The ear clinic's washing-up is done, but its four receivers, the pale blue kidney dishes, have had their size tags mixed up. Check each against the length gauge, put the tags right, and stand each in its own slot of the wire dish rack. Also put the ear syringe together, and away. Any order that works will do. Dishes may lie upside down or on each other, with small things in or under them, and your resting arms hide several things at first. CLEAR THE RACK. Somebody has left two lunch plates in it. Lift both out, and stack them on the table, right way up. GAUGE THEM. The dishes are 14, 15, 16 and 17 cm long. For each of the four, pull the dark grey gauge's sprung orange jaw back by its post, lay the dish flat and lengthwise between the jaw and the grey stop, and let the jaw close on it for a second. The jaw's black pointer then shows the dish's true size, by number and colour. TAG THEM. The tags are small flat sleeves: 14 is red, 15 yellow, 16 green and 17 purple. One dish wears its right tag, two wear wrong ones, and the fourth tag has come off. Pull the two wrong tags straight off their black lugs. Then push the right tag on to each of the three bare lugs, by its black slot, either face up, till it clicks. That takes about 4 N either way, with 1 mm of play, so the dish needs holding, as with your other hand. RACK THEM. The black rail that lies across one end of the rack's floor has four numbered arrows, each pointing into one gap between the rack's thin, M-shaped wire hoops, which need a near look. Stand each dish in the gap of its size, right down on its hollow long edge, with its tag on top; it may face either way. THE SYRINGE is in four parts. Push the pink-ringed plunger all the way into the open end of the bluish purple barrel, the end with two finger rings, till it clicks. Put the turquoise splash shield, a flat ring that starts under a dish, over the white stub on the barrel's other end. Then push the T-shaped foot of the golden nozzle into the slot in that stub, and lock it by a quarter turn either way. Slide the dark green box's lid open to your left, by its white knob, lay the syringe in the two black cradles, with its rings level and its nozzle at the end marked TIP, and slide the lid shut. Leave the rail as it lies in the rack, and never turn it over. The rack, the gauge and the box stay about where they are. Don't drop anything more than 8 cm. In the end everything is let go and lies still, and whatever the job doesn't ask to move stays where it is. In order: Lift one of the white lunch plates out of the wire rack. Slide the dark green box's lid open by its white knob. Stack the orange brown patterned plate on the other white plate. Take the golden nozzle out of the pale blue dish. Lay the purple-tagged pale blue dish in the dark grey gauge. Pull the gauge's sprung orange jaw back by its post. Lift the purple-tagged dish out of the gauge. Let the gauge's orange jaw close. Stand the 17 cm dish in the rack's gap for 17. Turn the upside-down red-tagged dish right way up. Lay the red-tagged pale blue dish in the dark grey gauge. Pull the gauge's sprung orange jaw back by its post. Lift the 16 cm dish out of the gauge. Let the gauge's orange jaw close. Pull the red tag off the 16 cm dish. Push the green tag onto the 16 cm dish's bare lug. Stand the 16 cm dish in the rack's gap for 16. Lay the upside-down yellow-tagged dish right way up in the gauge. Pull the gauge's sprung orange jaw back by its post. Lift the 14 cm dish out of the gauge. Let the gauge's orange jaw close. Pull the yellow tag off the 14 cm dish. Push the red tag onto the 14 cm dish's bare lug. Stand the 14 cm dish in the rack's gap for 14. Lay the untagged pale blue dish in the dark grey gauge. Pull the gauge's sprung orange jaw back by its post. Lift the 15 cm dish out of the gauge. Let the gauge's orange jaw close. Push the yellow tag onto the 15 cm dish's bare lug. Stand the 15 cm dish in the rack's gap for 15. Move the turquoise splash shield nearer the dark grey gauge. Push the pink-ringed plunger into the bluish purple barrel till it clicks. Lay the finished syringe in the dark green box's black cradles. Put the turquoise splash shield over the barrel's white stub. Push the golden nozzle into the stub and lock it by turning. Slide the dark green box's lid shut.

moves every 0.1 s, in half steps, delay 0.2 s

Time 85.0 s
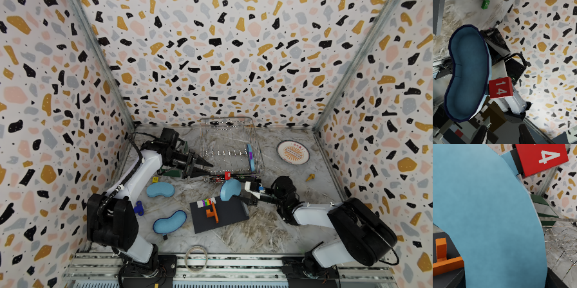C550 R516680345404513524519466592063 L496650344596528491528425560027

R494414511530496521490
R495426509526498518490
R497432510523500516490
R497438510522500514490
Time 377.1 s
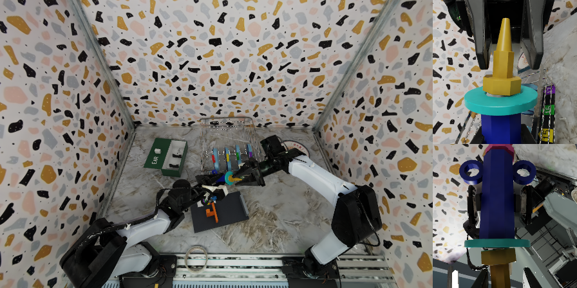C550 R515657333406519470532579448030 L508665346581509558532576443028

R546484480493496499500
R535498487507498498500 L488506509490496503490
R532504502525500497500 L475516519480490502490
R548510522565502495510 L442546539449474506490
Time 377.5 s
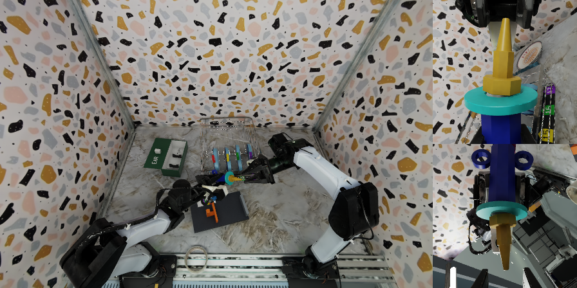C550 R523654333407520470533580450030 L508665346581509558533576443028

R564516535599504490510 L410576554423460511490
R582514538625504483513 L380596564399444513490
R589514536637502477508 L364612561385434514490
R591520536633502469512 L359616555382428512490
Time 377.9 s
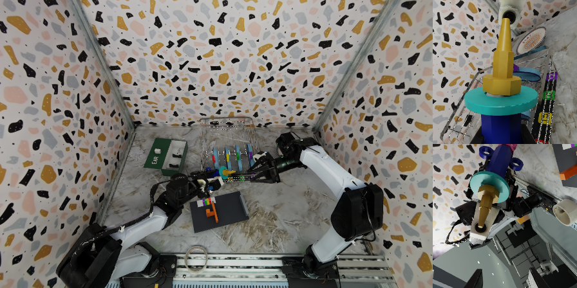C550 R530656338406528480532591474042 L500667353573521565540564434028

R592526541628502463508 L356616548384424509490
R594526545624504455512 L358616542388422507490
R596520546622506450508 L358608539392418505490
R599514549618510442512 L359596535398416504490
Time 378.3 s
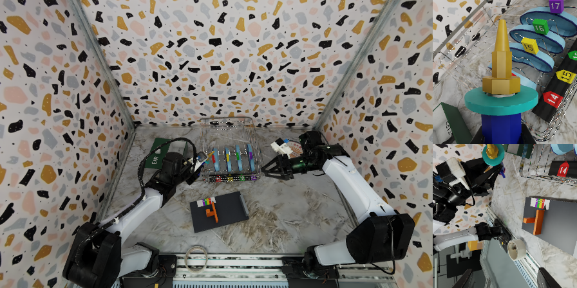C550 R544656345410543506542585532057 L479675368547554570566532432028

R600510550616512438508 L360586530401414504490
R601506553610514431512 L364582521402414505490
R602502554605518427508 L366582513402414505490
R577506537575516446507 L401580517421434504490
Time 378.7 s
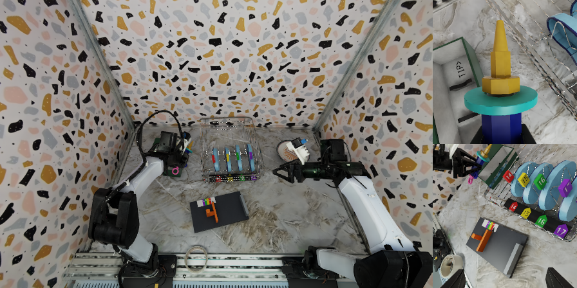C550 R557657351420550534558549565070 L462682381523578558588509453028

R554512519543514468500 L434576522438456505490
R532510515522510482500 L472560519462482503490
R522508514511508489500 L494542524480500502490
R517506513508508493500 L498526496484504501490
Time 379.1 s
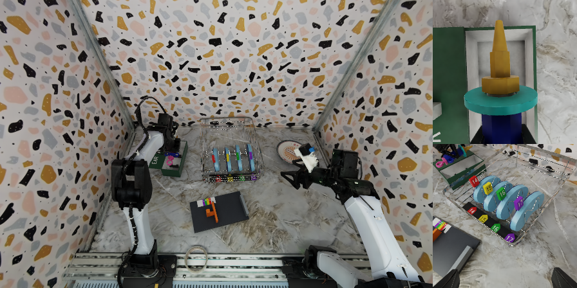C550 R569657355436550559569504572080 L446691399506592538599499488028

R514504511506508495500 L499518479484504501490
R515506509504508495500 L497520468483504502490
R514504508504506495500 L497522465482504501490
R512502507502506497500 L498522463482504501490
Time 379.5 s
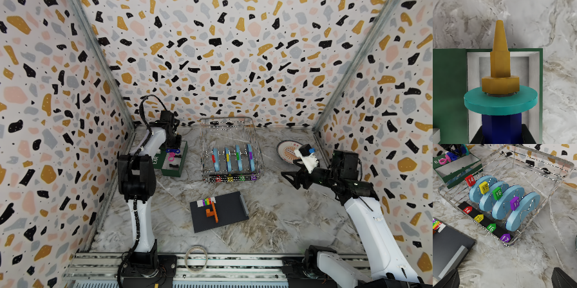C550 R570657356437549560569500572080 L446692405505592539599499489028

R506502505 L498522463482504501490
R503502502 L497522465482504501490
L497520468483504502490
L498518473486502502490
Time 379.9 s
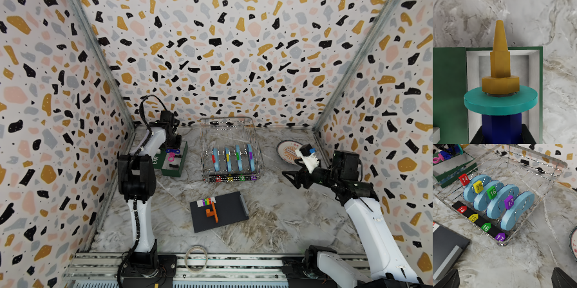C550 R572657357440550562571498570080 L446693404505593538599499488028

L496514482490500500490
L499510489494500501490
L499508494
L497504498
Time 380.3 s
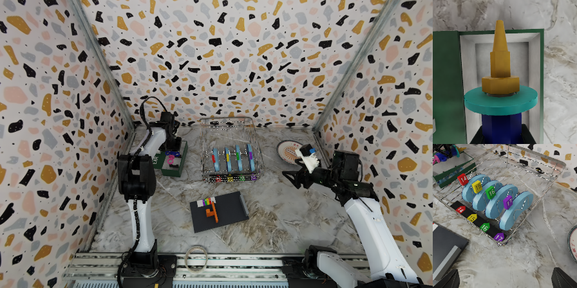C550 R572657357440550563571498570080 L446694401505594533599499487028

L498504499
L498504499
L498504499
L498504499
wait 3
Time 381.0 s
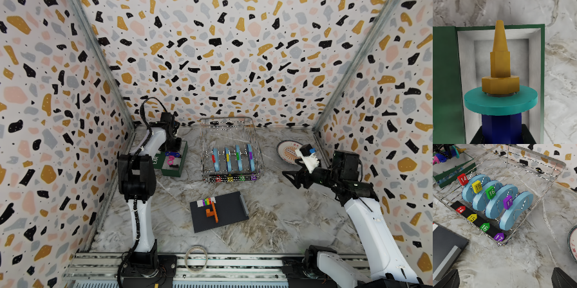C550 R572657357440550563571498570080 L446695401505595531599499487028

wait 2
L499510504
L499520507504498501490
L499532512506496499490
L499538514507496501490
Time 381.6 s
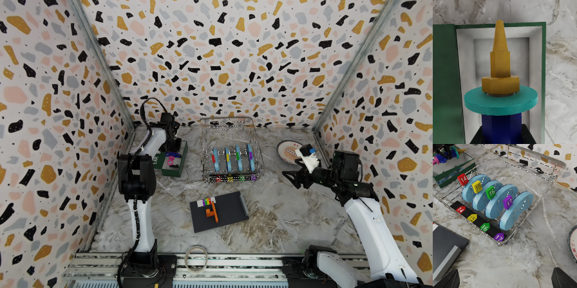C550 R572657357440550563572498570080 L446696400505595531599499487028

L501536518508498499490
L500538520508498499490
L501540518508498499490
L501540516506498499490
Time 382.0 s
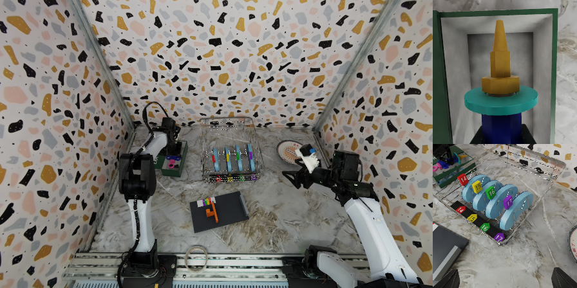C550 R572657357440550563572498570080 L446702400505595531599499487028

L501536508
L499532504500498500490
L500518503
L499506507
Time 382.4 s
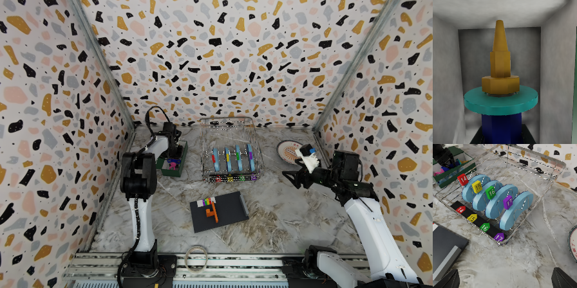C550 R572657357440550563572498570080 L446710400505595531599499487028

L499500507
L499498507
L501498506
L501498506
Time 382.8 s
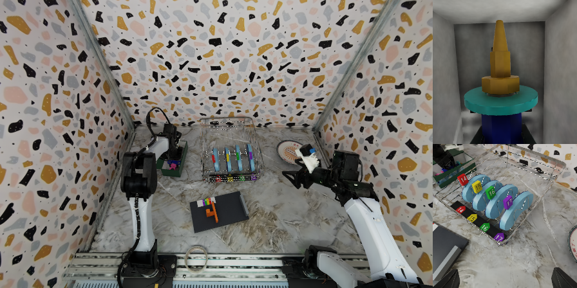C550 R572657357440550563572498570080 L446711400505595530599499487028

L501498506503498500514
L501500506503498500511
L500500503501500498507
hold
L501502496
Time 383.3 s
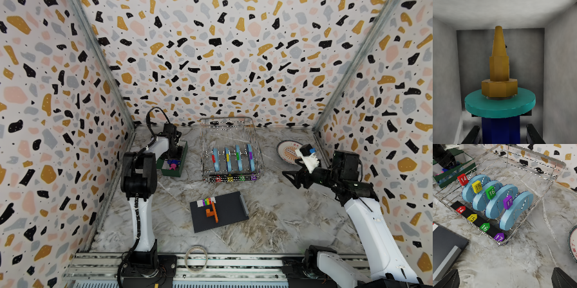C550 R572657357440550563572498570080 L446711401505594532599499488038

L501502496
L501502496
L501488493496500502500
L500474490
L499448484493500502500
L499420482493500499500
